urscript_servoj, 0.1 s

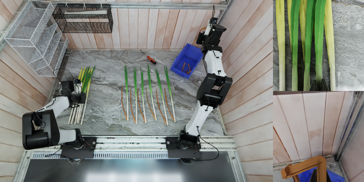R joints -14 116 106 -9 -4 -1, 601 -455 286, 92 -17 -34, -18 -98 0, 4. L joints 9 76 31 -16 6 8, 287 332 33, 49 -2 -87, -2 -100 1, 8. Camera -140 -26 895, 48 -1 -88, 0 -100 1
servoj([-0.2521, 2.0318, 1.8524, -0.1490, -0.0707, -0.0241]) # right
rq_move(245) # right
servoj([0.1572, 1.3229, 0.5401, -0.2860, 0.0968, 0.1410]) # left
rq_move(233) # left

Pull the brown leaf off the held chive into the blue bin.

servoj([-0.2479, 2.0559, 1.8688, -0.2026, -0.0631, -0.0223]) # right
rq_move(246) # right
rq_move(199) # left
